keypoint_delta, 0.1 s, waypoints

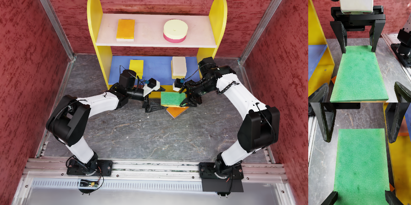R 141 726 466, -64 77 1, 2 1 100, 56. L 53 720 467, 97 23 -5, -5 0 -100, 91. Camera 923, 2 85 53, 100 -2 0

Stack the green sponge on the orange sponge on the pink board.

R499499500502501510502501491 L514499498503500503497496513
